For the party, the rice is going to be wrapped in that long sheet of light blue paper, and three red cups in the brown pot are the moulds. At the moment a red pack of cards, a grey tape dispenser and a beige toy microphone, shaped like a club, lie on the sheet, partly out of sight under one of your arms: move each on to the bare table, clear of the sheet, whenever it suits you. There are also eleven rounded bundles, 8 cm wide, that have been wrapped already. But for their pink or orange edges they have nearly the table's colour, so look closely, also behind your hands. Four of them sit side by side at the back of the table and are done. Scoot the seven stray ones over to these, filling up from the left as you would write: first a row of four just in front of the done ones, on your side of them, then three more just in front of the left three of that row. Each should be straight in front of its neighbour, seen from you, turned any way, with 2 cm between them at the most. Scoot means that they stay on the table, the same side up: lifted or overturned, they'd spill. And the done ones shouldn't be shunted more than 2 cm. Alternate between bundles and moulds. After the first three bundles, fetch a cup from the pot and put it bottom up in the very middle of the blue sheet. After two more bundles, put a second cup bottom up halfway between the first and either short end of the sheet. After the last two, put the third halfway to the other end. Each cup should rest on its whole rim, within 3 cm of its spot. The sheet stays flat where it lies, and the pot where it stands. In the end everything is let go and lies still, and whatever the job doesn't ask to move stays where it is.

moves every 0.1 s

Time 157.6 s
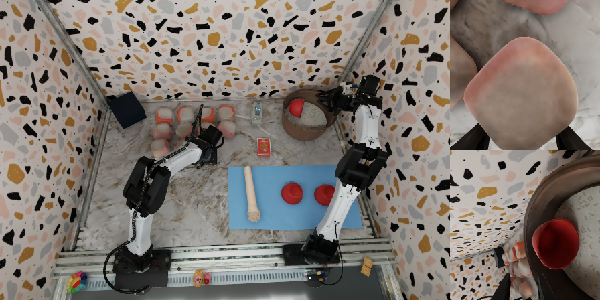C560 R599696425440549563540587470027 L481739374496594533600502505062

L503504518
L503504518
L503504518499500498500
L503504516
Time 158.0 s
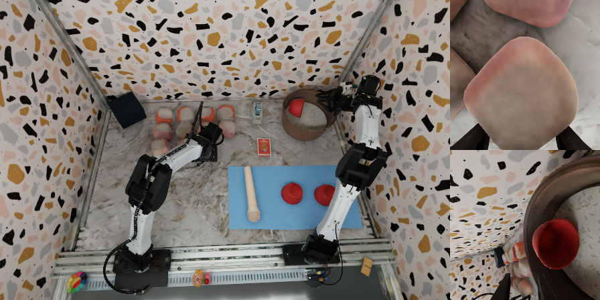C560 R599696425440549563540587470027 L481739377496594533600503505062

L503504513
L502504509
L502504508
L502504508
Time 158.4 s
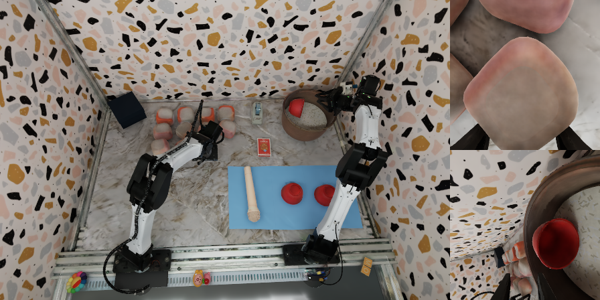C560 R599696425440549563540587470027 L481739379496595532600502505062

L501504507
L501503505
L502502503
L502500503
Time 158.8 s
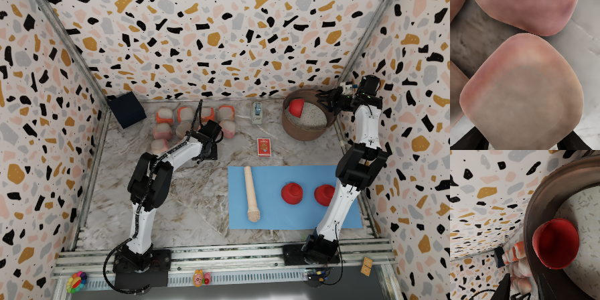C560 R599696425440549563540587470027 L481741379497595531600501505062

L502499503
L502499503
L502499503
L501498502
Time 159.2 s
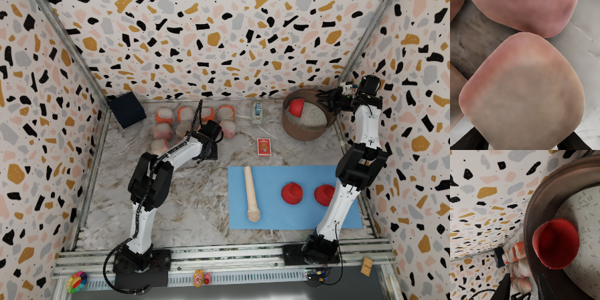C560 R599696425440549563540587470027 L481741380498595532600501504062

L501498501
hold
hold
hold
L500491498501500500513
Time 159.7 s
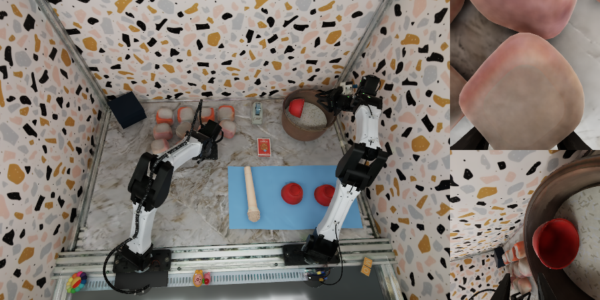C560 R599696425440549563540587470027 L482741380498595532600501504064

L500483495501500500513
L501473486500500500507
L501464478
L507453464
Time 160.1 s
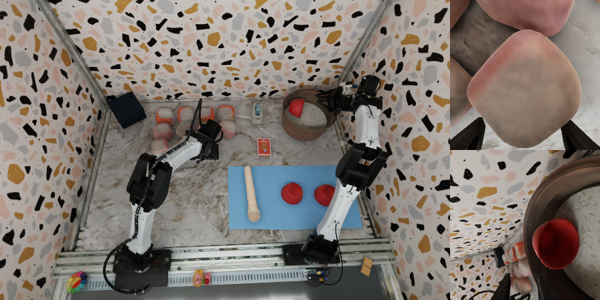C560 R599696425440549563540587470027 L482737379498595532600500504074

L515448452
L522461447498499501500
L522477448495498503500
L518490452494496504500
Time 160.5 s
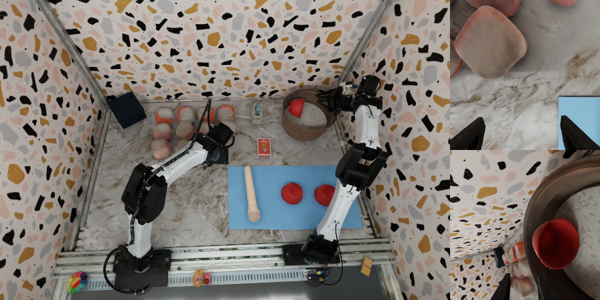C560 R599696425440549563540587470027 L493726366502594533600497501074

L508493466495495504500
L510490469497495503500
L514488469498495503500
L520488465498495503500
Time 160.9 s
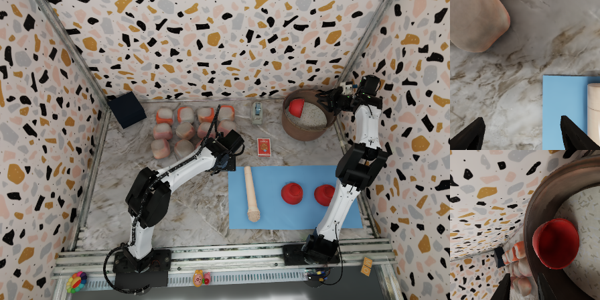C560 R599696425440549563540587470027 L500724358502595530600497503074

L516490469498496504500
L515494468497496504500
L513499468496495506500
L515502464496495507500
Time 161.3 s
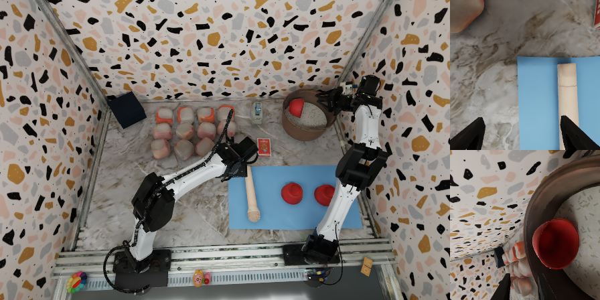C560 R599696425440549563540587470027 L510720351504595530600495504074

L510503470496496507500
L510504467496496506500
L511504468496496506500
L514504466496496506500
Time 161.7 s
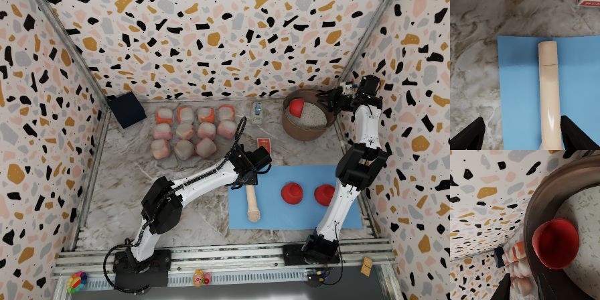C560 R599696425440549563540587470027 L519720343503596528600495505074

L510505471497496506500
L507507472497497507500
L502508476497496507500
L501508479497496507500
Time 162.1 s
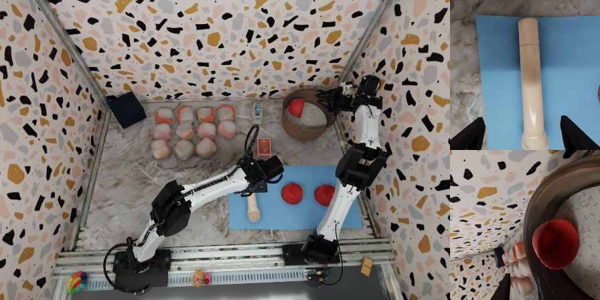C560 R599696425440549563540587470027 L527721336503597526600495505074

L499508481498497507500
L498507482498498507500
L496507484498498506500
L495506486498498506500
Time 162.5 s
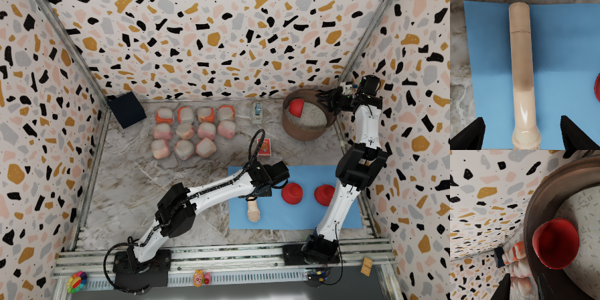C560 R599696425440549563540587470027 L530722333503597525600496506074

L494506487498498506500
L495506486498498506500
L495506485498499506500
L493505487498499506500
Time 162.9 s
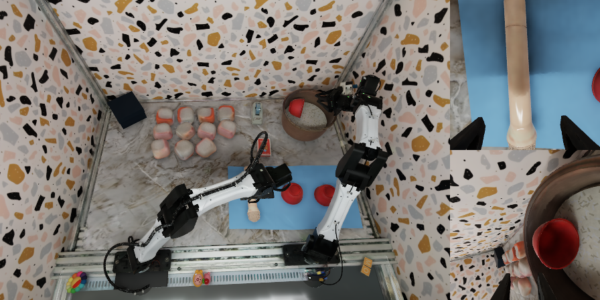C560 R599696425440549563540587470027 L532723331503597525600495507074

L491505489499499507500
L490504491499499506500
L489504492499499506500
L489504492499499507500
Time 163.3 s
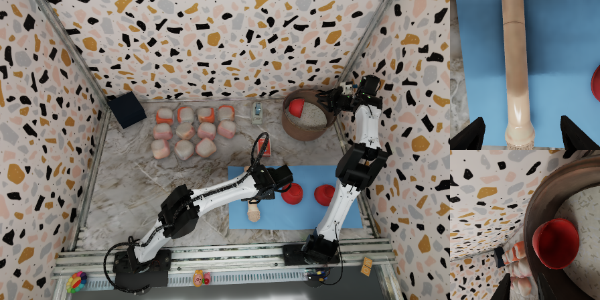C560 R599696425440549563540587470027 L532723330502597524600496508074

L489504492499499507500
L490503493499499506500
L492502496499500504500
L495501500
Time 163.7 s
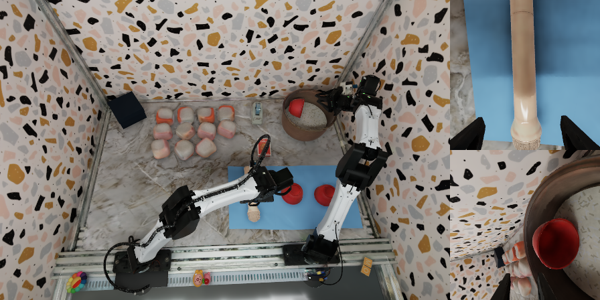C560 R599696425440549563540587470027 L530724328498597523600500508074

L497500501
L498500501
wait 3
L501510502
L503520503500499500500
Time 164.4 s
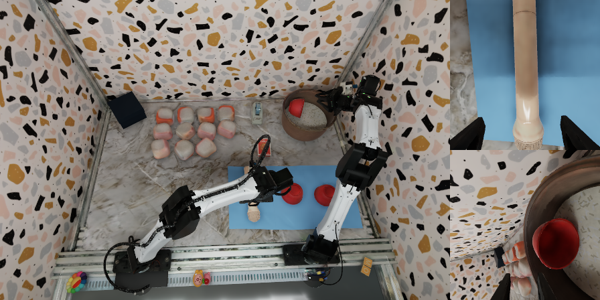C560 R599696425440549563540587470027 L530725328497597523600501508074

L504529503
L505532503
L505526503
L505521504
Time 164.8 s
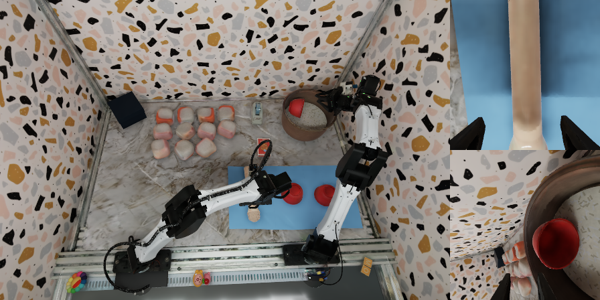C560 R599696425440549563540587470027 L530733328495597522600503508074

L505517505
L503517505
L502515504
L501515504
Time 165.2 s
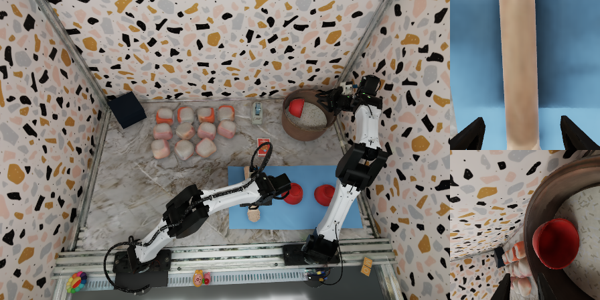C560 R599696425440549563540587470027 L531736329497597523600502508074

L501514505
L500514505
L500514505
L499513505
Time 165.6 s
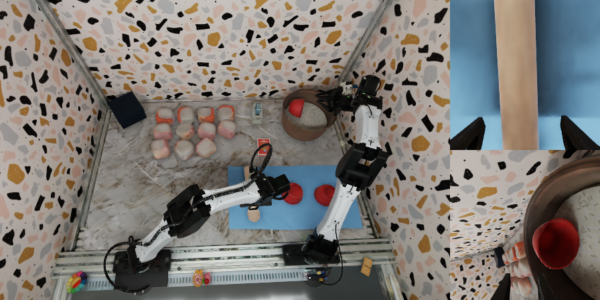C560 R599696425440549563540587470027 L531739329497597523600501508074

L500510504
L499508504
L499506503
L498506503
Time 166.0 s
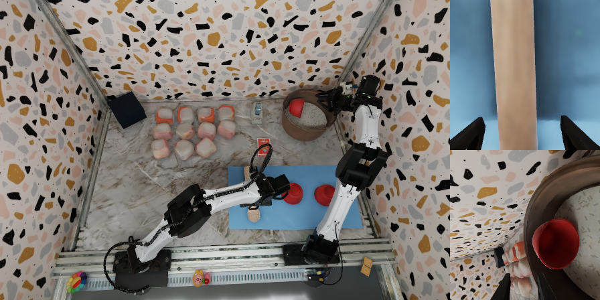C560 R599696425440549563540587470027 L531740330497597523600501508074

L498506503
L498506503
L498504502
L499503501
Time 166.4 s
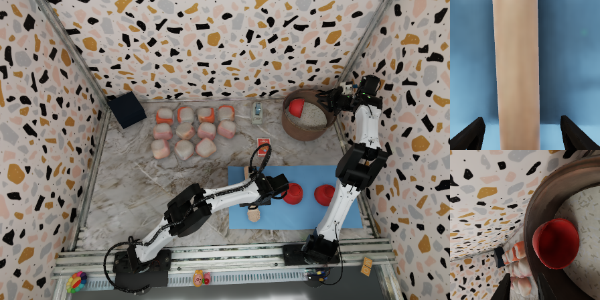C560 R599696425440549563540587470027 L531741330497597523600501509074

hold
hold
hold
hold
L500500499500500500494
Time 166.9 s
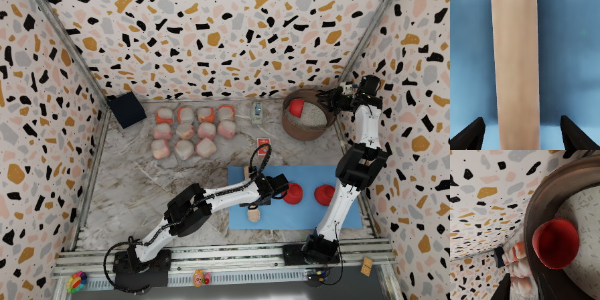C560 R599696425440549563540587470027 L531741330497597523600501509073

L500500499500500500494
L500500499500500500488
L500500500500500500488
L501500500500500500488
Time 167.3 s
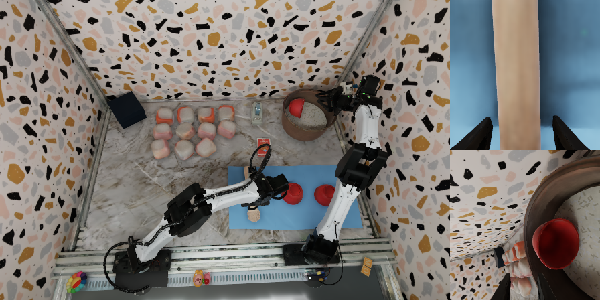C560 R599696425440549563540587470027 L531741330497597523600501509057

L501500500500500500488
L501500500500500500488
L501499500500500500488
L501498500500500500488
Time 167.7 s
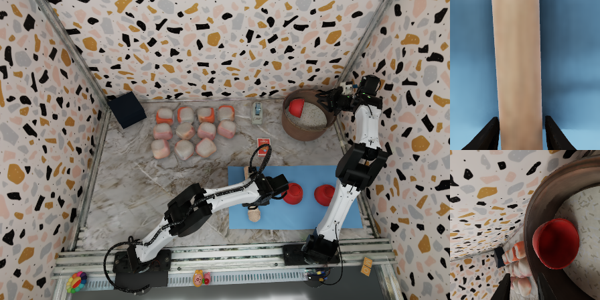C560 R599696425440549563540587470027 L531742330497597523600501509044

L501498500500500499488
L501498500500500500494
L501498500500500500494
L500486500500500500494
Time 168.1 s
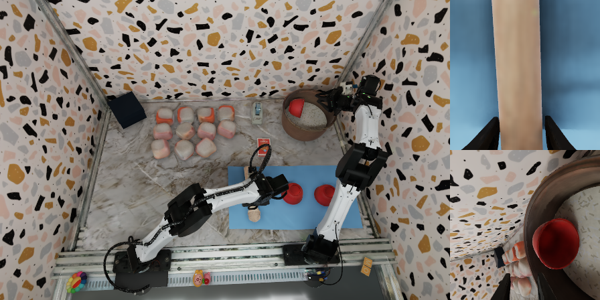C560 R599696425440549563540587470027 L531742330496597523600502509044

L500474500500500499504
L492462500
L482453500
L468458500
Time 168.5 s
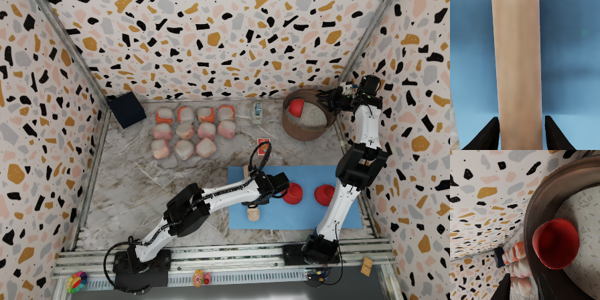C560 R599696425440549563540587470027 L528737330495597522600504508044

L458462501501500497500
L454472501501500497500
L458482502502500496500
L462487503502501495500
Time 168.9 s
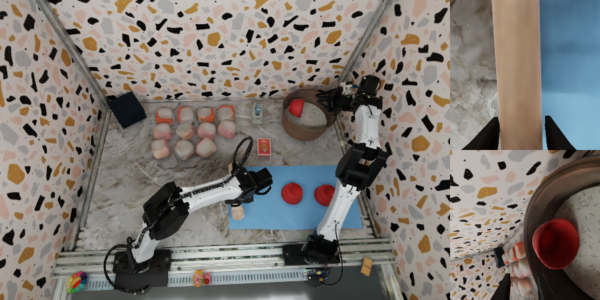C560 R599696425440549563540587470027 L512732329492598521599506510044

L463488503503501495500
L478486504503501494500
L478486504503501493500
L474488504503502493500
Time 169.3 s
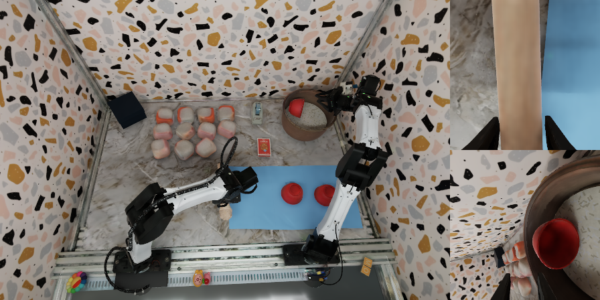C560 R599696425440549563540587470027 L501731329492597521599506510044

L462490502502502494500
L474489503502501495500
L478493503502502494500
L479499503502502494500
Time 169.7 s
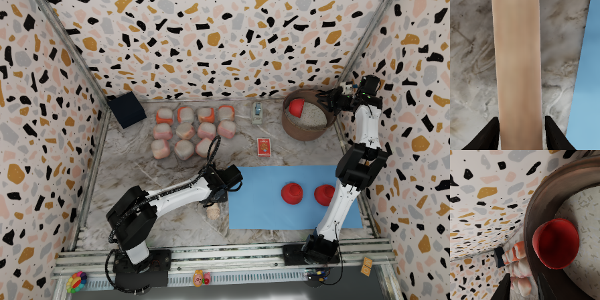C560 R599696425440549563540587470027 L490731329493597521599505510044

L473503500502502495500
L482506502502501495500
L496507503503502494500
L504509503503502494500
